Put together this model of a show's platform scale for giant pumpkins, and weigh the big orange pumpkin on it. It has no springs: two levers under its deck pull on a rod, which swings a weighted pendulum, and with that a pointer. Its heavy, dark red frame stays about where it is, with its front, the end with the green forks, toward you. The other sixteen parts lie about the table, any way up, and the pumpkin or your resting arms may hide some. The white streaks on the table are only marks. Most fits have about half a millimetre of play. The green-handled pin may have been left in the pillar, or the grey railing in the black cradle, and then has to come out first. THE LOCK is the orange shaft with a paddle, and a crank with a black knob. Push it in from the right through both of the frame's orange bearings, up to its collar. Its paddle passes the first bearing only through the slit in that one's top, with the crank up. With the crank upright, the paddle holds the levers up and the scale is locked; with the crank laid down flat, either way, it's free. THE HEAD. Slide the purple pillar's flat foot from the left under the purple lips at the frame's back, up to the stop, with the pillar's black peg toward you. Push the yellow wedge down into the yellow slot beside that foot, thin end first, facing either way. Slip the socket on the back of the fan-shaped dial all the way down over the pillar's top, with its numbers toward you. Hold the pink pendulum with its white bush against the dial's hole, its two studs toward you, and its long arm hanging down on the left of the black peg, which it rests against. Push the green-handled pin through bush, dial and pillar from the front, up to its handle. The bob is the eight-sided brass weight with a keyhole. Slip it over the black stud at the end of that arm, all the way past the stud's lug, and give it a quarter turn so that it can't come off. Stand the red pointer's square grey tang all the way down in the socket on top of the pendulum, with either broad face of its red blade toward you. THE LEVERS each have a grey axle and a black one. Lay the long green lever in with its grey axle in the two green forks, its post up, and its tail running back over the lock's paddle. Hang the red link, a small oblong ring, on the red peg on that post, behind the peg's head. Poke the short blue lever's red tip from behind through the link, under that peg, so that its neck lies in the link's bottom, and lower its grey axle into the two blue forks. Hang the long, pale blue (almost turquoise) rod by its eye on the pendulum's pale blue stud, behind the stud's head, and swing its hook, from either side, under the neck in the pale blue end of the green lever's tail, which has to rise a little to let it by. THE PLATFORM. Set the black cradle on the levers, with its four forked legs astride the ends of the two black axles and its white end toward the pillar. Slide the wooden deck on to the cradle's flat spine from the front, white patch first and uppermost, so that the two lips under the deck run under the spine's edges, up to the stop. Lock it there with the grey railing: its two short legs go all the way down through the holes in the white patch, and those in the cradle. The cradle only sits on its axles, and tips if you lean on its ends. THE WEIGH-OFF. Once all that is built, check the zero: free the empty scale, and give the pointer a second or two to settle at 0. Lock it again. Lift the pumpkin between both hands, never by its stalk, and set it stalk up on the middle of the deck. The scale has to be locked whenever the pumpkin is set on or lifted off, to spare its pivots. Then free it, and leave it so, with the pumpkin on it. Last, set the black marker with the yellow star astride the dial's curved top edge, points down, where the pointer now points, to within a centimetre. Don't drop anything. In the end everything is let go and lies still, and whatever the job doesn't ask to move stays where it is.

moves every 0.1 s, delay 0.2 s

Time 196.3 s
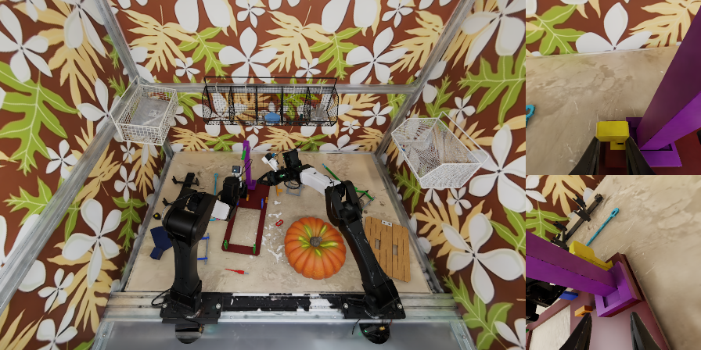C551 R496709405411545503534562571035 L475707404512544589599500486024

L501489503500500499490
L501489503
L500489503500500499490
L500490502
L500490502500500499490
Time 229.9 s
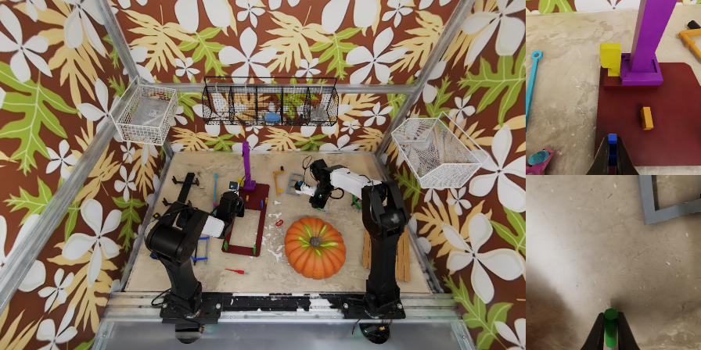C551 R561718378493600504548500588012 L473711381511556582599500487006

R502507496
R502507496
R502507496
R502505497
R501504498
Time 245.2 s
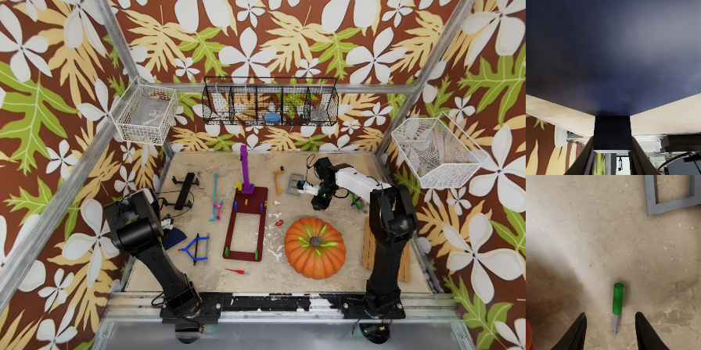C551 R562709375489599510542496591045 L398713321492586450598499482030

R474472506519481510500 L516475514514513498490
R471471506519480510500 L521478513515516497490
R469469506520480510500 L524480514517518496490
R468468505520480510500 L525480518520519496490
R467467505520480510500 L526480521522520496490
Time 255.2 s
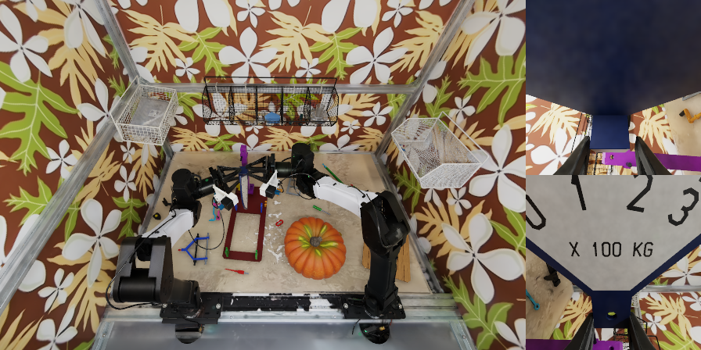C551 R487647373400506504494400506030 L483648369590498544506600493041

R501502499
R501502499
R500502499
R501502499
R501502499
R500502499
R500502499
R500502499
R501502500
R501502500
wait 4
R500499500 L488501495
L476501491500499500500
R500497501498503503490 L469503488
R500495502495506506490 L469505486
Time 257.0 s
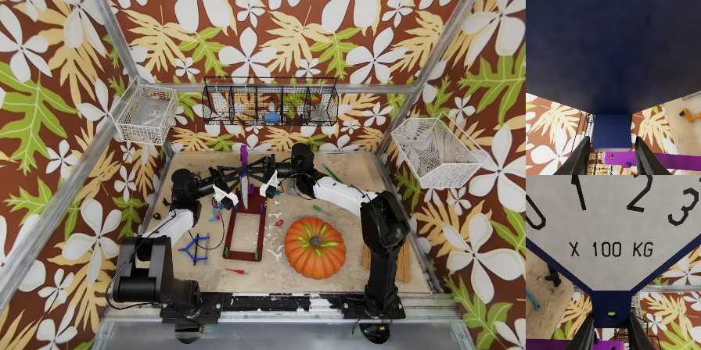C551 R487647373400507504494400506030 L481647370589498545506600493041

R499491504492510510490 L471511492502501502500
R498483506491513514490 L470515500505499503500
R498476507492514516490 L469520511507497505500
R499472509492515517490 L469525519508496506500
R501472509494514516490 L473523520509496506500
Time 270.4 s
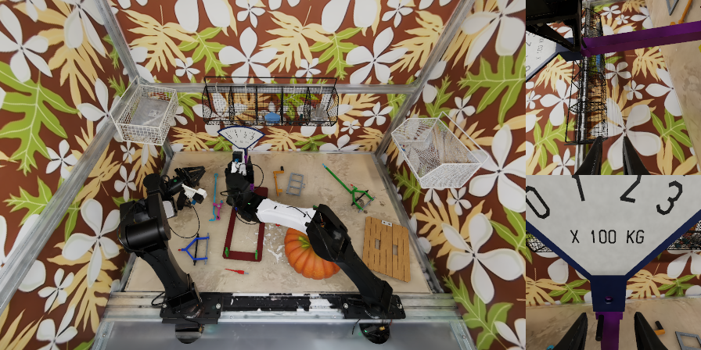C551 R483654391507498600600500493043 L443666390575498567496600508018

R524497480490496495500 L502495501481490487500
R532498483486495494500 L501497501480490486500
R535505483482492491500 L500497501480490486500
R534513483479489489500 L501499500480490486500
R534526486476488486500 L501500499480490486500
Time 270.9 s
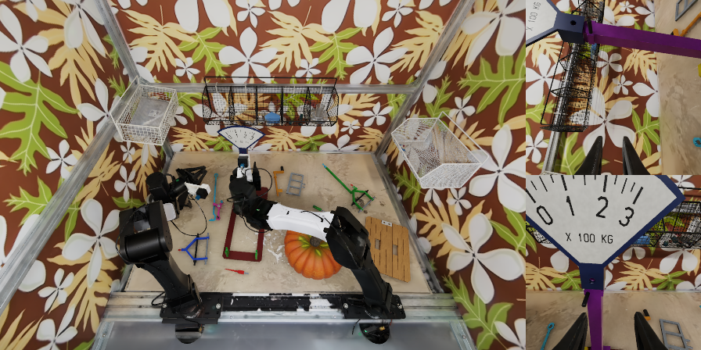C551 R492649381502508600600495498043 L444667390566504575512598484018

R535535488475487484500 L501499498480490486500
R535541490474487484500 L501499498480490486500
R535542490474486484500 L501500498480490485500
R535542491474486485500 L500501497480490485500
R535541491474486485500 L500502496480490485500
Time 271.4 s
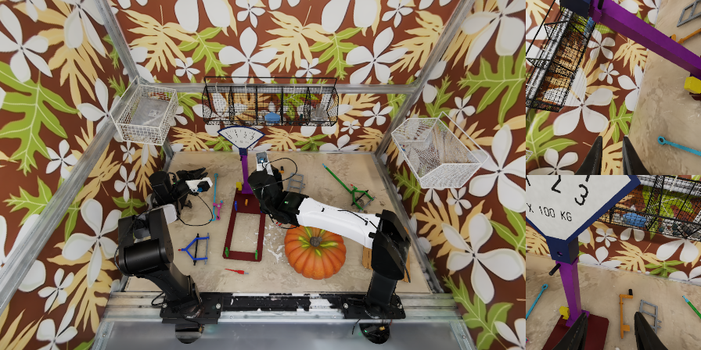C551 R507652377491532594597483515043 L444670390557515581532586461018

R535543493474486485500 L500502496480490485500
R534544493473485484500 L500500496481490486500
R534547494473484484500 L500500496482490486500
R534547493473484484500 L500498497483490486500
R522537491480487488500 L500491499490493490500
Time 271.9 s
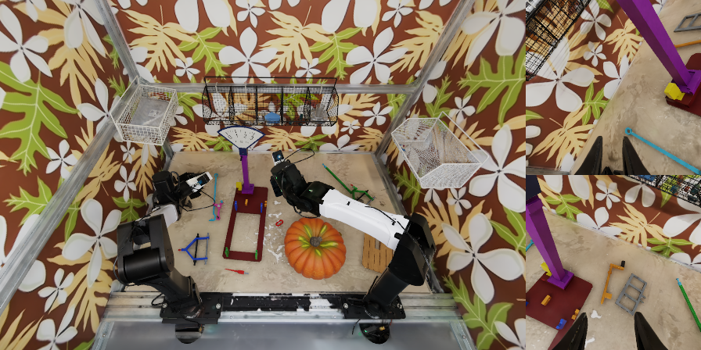C551 R522662377486558580592477533043 L443676388550529581553564444018

R521537491480486488500 L500489500490493490500
R523537492479486488500 L500487501490493490500
R519531493483488490500 L501483502494495493500
R523534497481489490500 L501483502494494492500
R523537498480487489500 L500486501492493491500
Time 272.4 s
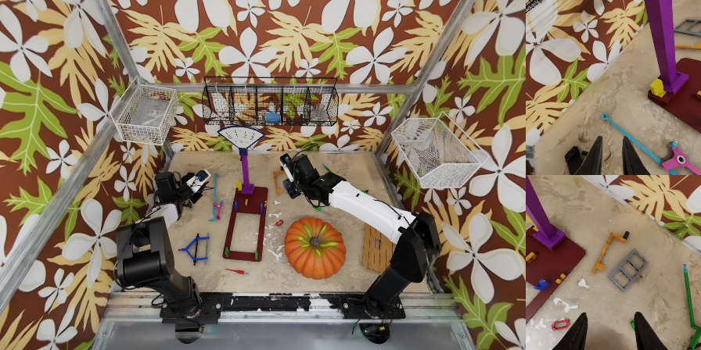C551 R534672377485576564583475549043 L443682386546540579568542439018

R516533498482489491500 L500483502495494493500
R519537499481489490500 L500483503494493492500
R520540498479487489500 L500485502492492491500
R524544499476486488500 L500487502489491489500
R528547498474485487500 L499488502488490488500
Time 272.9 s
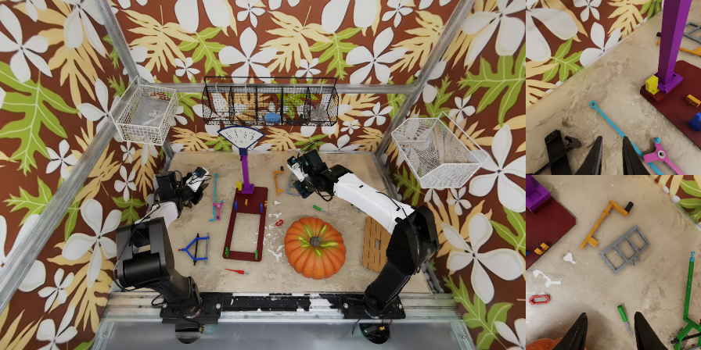C551 R542680379488587548575476561043 L442685385543549576578523441018

R528548494472485486500 L499491501487489488500
R526547491472484487500 L500494501486489487500
R524545488471484487500 L500497500485488487500
R525545485471484487500 L500498501484488487500
R523541483472486488500 L500501501483488488500
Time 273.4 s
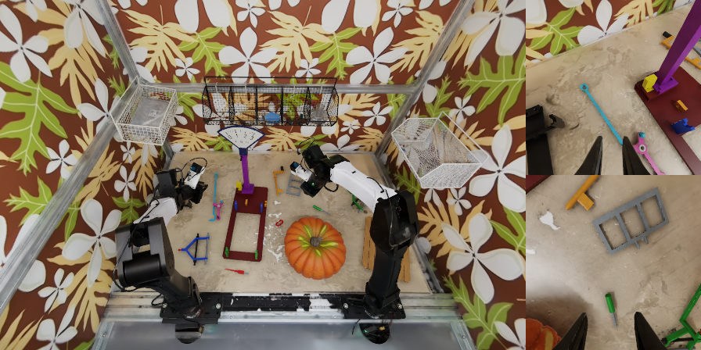C551 R553694382497597524563483576043 L441687383540558571588498452018

R521537481473487489500 L500502501483487488500
R516534481478490492500 L500503501483487488500
R513532481483493494500 L500503501483487488500
R510525482487495496500 L499502502483486489500
R507521484489497497500 L500502501483486489500
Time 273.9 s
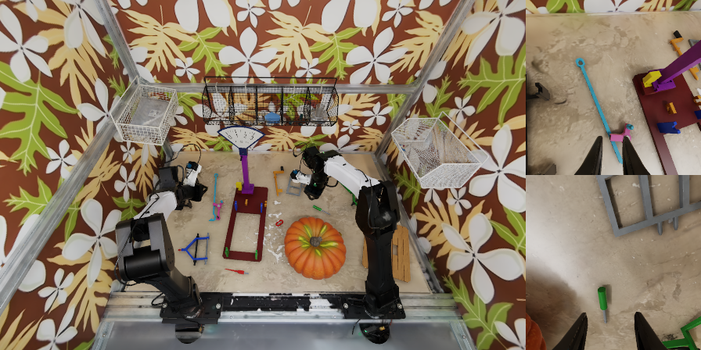C551 R558704382505600505552493585043 L440692382538569561592474472018

R506519485489498497500 L500502501483486490500
R506518486490499497500 L501503501483485490500
R506518486490499497500 L501503501483485491500
R506518486490499497500 L501503500483485491500
R506516487490499498500 L500502501483484491500
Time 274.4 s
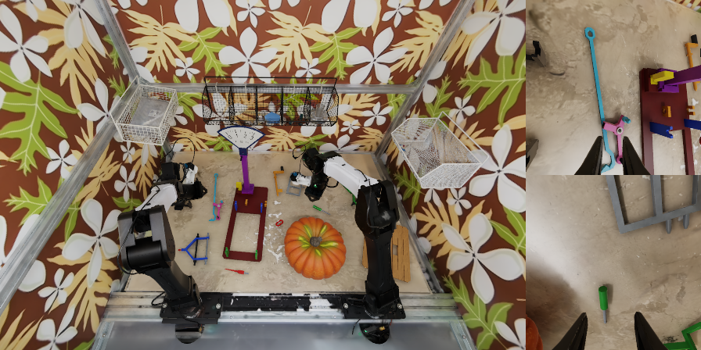C551 R559705382506600504550494587043 L440696380537579550591459499018

R505510489493500499500 L500503501483484492500
R502503493496500500500 L501503501482484492500
R500499497 L502503500482484493500
R498498498 L502503500482483494500
R498498500 L502503499482483494500
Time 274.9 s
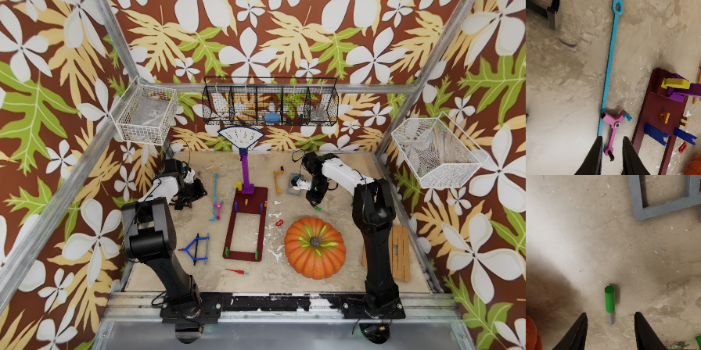C551 R561710378508600495549500587043 L439700380536586537584453528018

R498498501 L502503500482482495500
R499499501 L502503500481482495500
R499499501 L502503499481482496500
R499498501 L503503498481482496500
R499499501 L503504497480482497500
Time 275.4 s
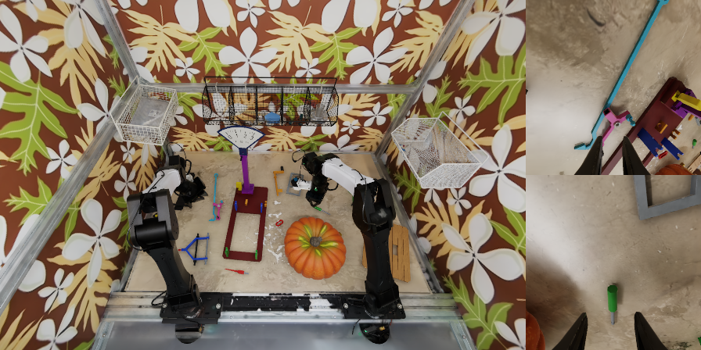C551 R561710378508600495549501587043 L440703380534591523571459557018

R499499501 L503503497480482498500
R500499501 L504503498480481499500
R500499502 L504503496480481499500
R500499502 L504503496481482500500
L504503495482484500500
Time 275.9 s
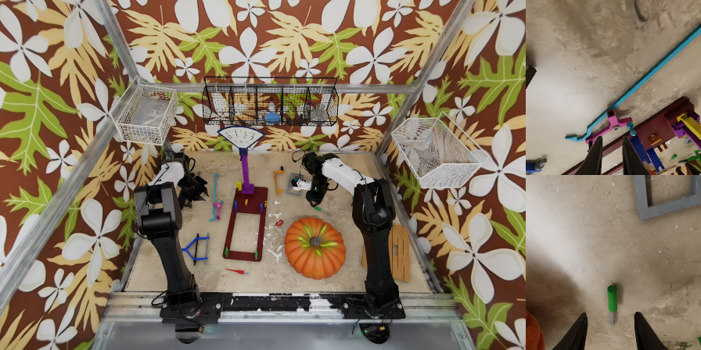C551 R561710378508600495549501587043 L440706380533594509554474580018

L504503495486488500500
L505503495491493500500
L505503496494496500500
L505504498496498500500
L504503499497499500500
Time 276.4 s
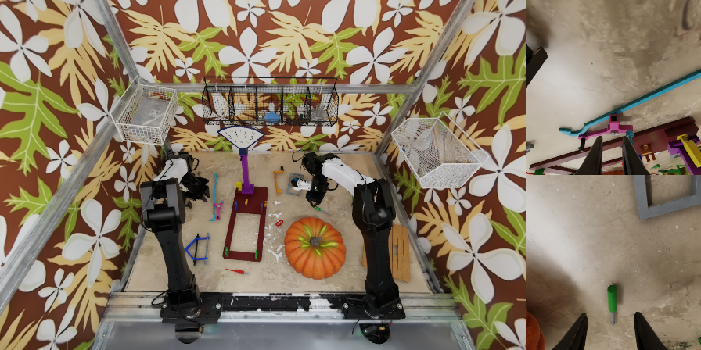C551 R561710378508600495549501587043 L441709380532595499541486590018

L504501499
L503499499
L503498500
L503498500
L503498500
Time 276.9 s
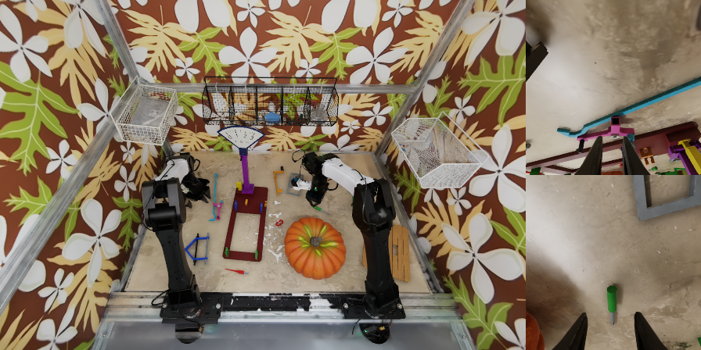C551 R561710378508600495549501587043 L442710379532595498539488591018

L502498500
L501498500
hold
hold
hold
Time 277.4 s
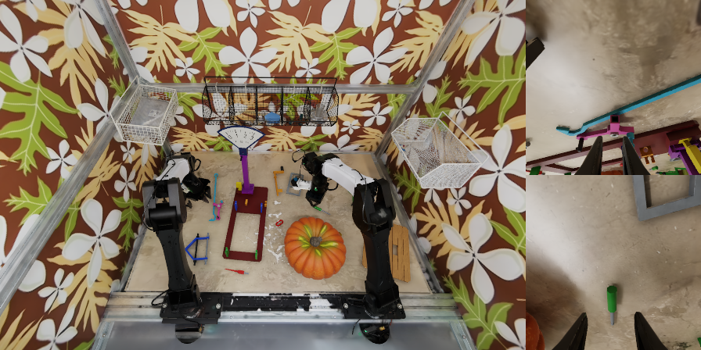C551 R561710378508600495549501587043 L442710379532595497540489591018

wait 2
L503506501
L506511502
L506512502
L505514501
L504515500
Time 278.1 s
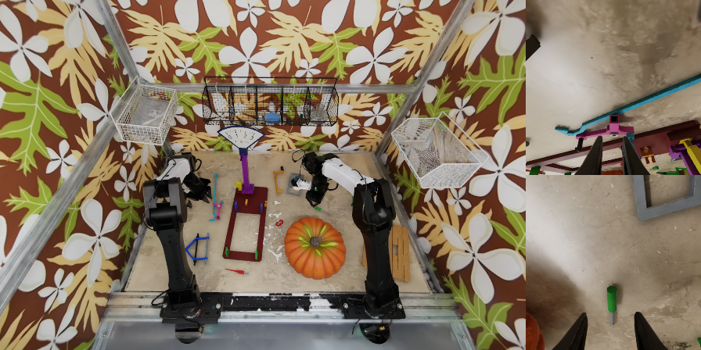C551 R561710378508600495549501587043 L444711380532595497541489591018

L503516499
L503516499
L503512499
L503511499
L503512500
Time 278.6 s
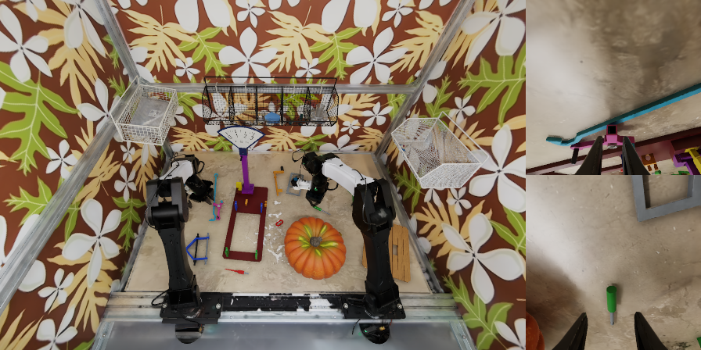C551 R560710378508600495549501587043 L445714380532595497541489590018

L503512499
L502511498
L501508498
L501506498
L501505498
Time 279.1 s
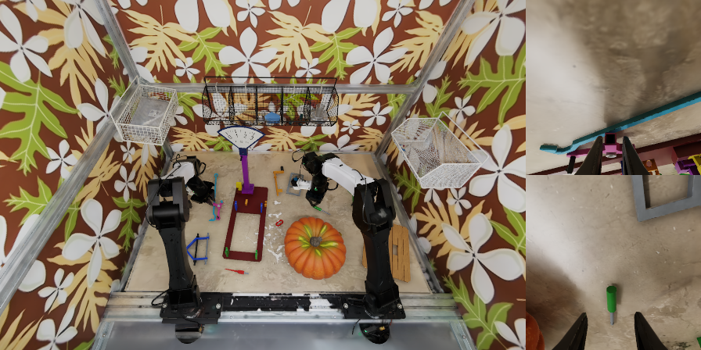C551 R560710378508600495549501587043 L445716380532595497541489590018

L501505498
L501504498
L500502500
hold
hold
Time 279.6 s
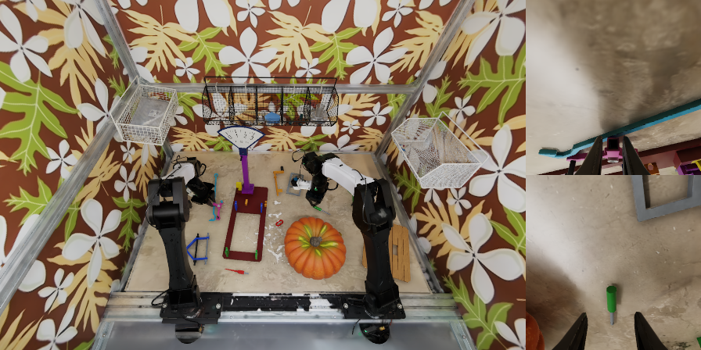C551 R560710378508600495549501587043 L446718380532595497540489591018

L500500500500501500482
L500500499500501500482
L500500499500501500491
L500500499500501500491
L500500499500501500491
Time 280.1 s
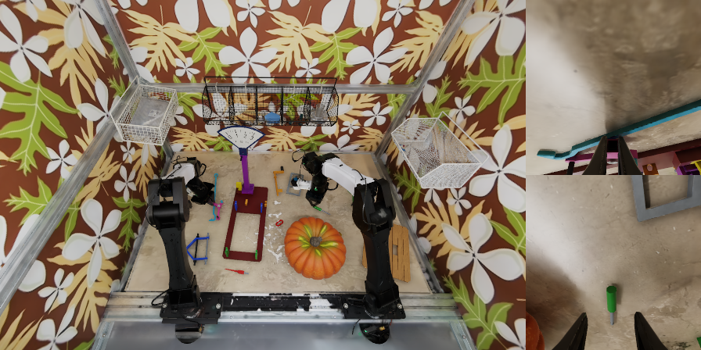C551 R560710378508600495549501587043 L446718380532595497540489591010

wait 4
R499500499500500500489 L500495499
R498500499500500500489 L500491499
R498499499500499500494 L500488499
L500488500
L500485502
L500482504
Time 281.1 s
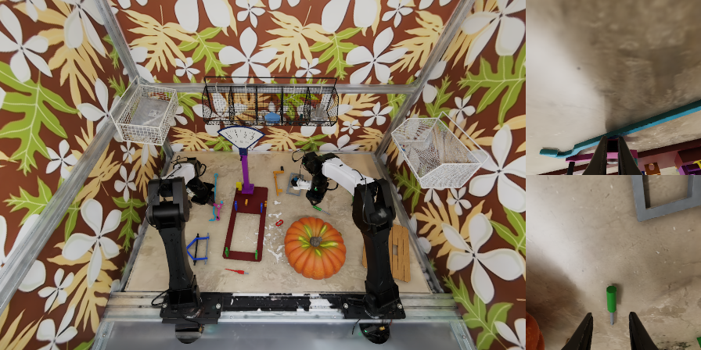C551 R560710378508600495549501587033 L446718379532594496541490591010

L500479505
L500477506
L500479506
L500481506503500501491
L500482506503500501491
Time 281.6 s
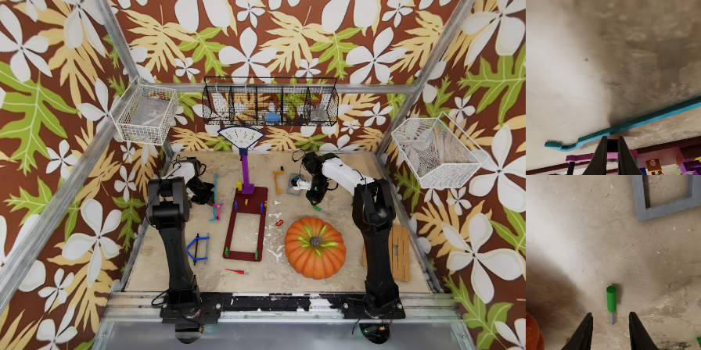C551 R560710378508600495549501587033 L446716378533594494541492591010

L499482506504500500491
L499483506504499500491
L499484506504499500491
L499484506504499501491
L499486506504499501491
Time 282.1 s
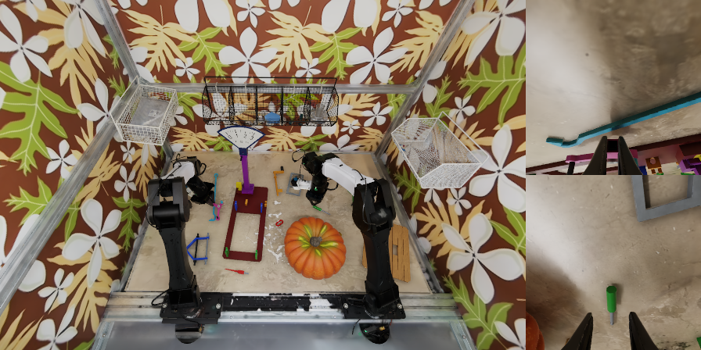C551 R560710378508600495549501587033 L446715378532594494541492591010

L499491504
L500497501
L500502499
L500503499
L500503499
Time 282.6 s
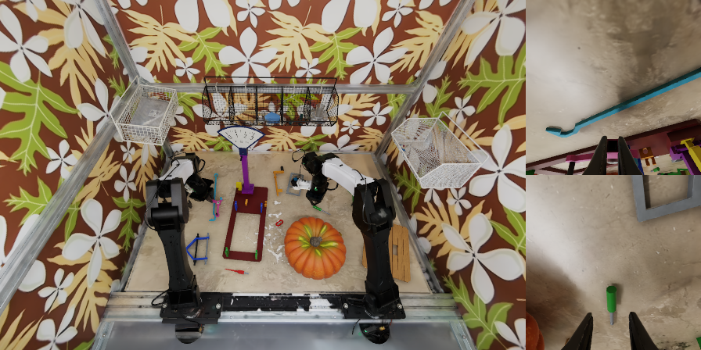C551 R560710378508600495549501587033 L446711380532595498541488590010

L500503499
L500503499
L500503499
L500502499
L500502499
L500502499
R498506500 L500502499
R497513500 L500502499
R499518501 L500502499
R501521501500501499500 L500502499
R503522499 L500502499
R503523498
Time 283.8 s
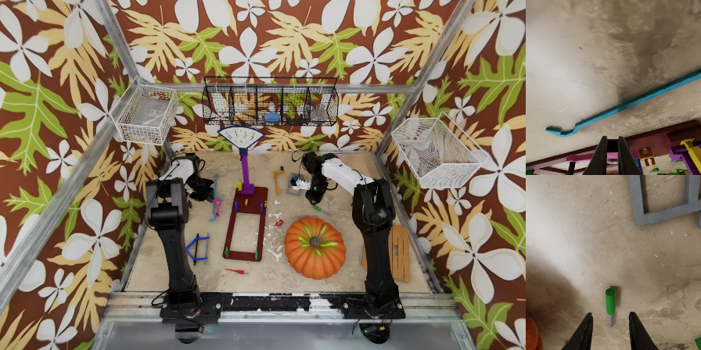C551 R560710379507600497549499587033 L446711380532595498541489591010

R503523498
R503524497
R503523497497501499500
R504524497497501499500
R504525497497501499500
